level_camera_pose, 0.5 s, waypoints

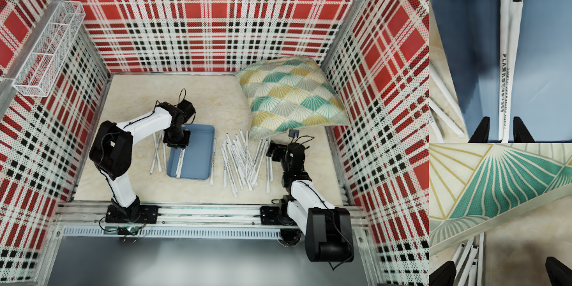R 284 870 468, 5 48 88, 99 9 -11, 87. L -157 883 464, -1 100 -1, 99 0 -12, 23. Camera 944, -1 88 48, 100 1 0
R571717367505548588599509489087 L461721366499600499599500488023

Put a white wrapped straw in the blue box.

L407716366499600499595500469024
